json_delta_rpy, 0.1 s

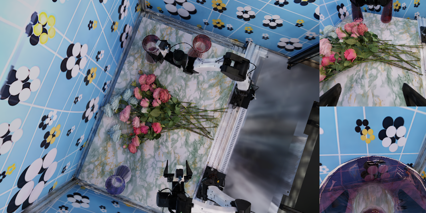R 585 -312 176, 98 -18 -9, -18 -98 1, 73. L 245 217 219, 31 -83 -47, -94 -35 0, 92. Camera 405 40 1210, 2 -6 -100, -93 -36 0

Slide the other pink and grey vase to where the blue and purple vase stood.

{"right": {"position": {"x": 0.1, "y": -0.2, "z": 0.8}, "rotation": {"roll": 0.0, "pitch": -0.1, "yaw": -0.2}, "grip": 0.71}, "left": {"grip": 1.00}}
